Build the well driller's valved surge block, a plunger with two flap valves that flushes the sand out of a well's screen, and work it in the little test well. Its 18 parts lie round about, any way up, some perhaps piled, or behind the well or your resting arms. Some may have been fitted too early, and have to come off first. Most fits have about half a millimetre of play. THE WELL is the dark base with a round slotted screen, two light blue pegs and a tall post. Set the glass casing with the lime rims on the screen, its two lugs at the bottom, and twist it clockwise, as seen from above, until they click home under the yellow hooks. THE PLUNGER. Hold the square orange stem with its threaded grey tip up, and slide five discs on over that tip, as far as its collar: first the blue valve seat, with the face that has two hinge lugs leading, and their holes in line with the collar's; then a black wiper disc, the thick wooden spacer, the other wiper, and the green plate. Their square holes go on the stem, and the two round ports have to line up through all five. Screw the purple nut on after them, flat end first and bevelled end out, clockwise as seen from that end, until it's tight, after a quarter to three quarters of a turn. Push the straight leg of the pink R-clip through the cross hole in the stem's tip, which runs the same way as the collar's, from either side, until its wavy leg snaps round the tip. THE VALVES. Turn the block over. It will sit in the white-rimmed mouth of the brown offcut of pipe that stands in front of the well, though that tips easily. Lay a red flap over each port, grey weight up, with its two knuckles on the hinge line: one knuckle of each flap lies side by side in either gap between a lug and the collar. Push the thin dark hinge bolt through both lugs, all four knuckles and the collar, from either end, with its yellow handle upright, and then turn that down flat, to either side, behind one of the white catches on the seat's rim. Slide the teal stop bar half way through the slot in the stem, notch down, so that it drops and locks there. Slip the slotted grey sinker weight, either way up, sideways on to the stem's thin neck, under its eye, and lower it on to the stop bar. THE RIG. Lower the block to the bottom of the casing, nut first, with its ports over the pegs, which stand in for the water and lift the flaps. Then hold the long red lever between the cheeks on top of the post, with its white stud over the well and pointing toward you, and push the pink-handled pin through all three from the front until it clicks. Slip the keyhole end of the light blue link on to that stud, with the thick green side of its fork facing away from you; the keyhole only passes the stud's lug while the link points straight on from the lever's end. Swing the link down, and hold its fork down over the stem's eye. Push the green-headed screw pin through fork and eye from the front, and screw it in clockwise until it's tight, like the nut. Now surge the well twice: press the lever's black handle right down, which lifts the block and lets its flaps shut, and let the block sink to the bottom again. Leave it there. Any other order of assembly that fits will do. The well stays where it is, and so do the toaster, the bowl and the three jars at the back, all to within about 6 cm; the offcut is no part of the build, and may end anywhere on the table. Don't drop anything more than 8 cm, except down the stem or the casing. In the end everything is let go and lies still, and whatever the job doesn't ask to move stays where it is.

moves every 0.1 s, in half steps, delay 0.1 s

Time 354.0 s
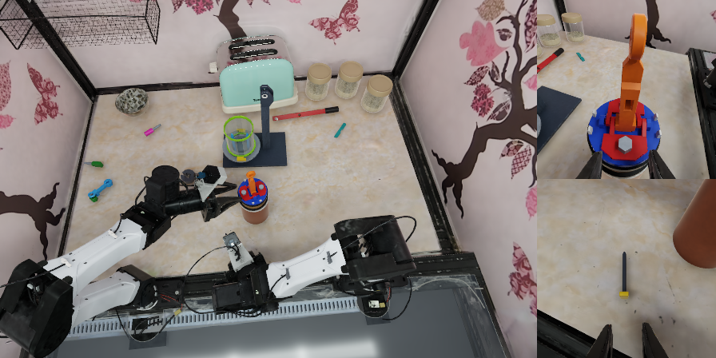C563 R475716299464571561586498552026 L477685337590529532536491407035

L506468502514504493500
L506472502512504493500
L504476504508502494500
L502484502506500496500
L500490502
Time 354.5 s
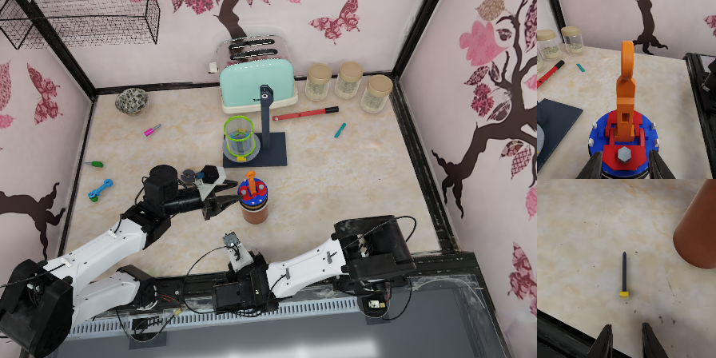C563 R475716299464571561585498552026 L478682337592524531533496406035

L500494502
hold
hold
hold
R489512509498500502500
R481522519496500504500
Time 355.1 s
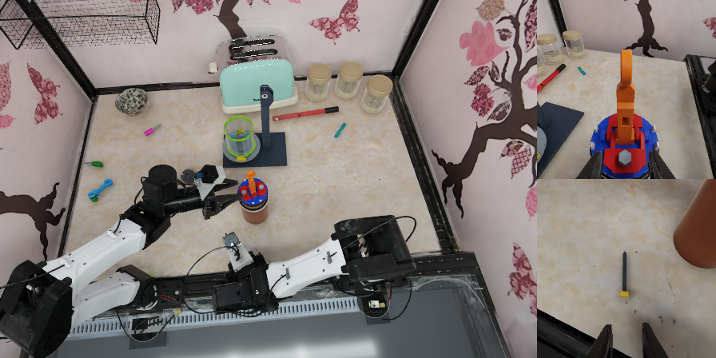C563 R475716299464571561585498552026 L478681337592523532533497406035

R481524517
R485530523
R489532519
R491532520
R495526516
